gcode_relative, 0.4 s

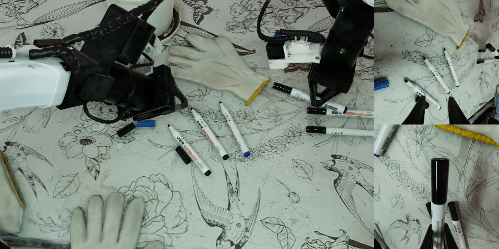R 337 -207 67, -21 11 -97, 93 -29 -23, 12. L 288 47 93, 30 -54 -78, 0 -82 57, 28. Camera -108 -5 703, 51 4 -86, 7 -100 0

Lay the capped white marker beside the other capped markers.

T1 G91 G1 X33.1 Y-43.3 Z-9.4 A-3.0 B-6.1 C9.1 S0.0
T2 G91 G1 X3.0 Y24.8 Z-7.3 A9.9 B1.6 C-13.2 S27.6
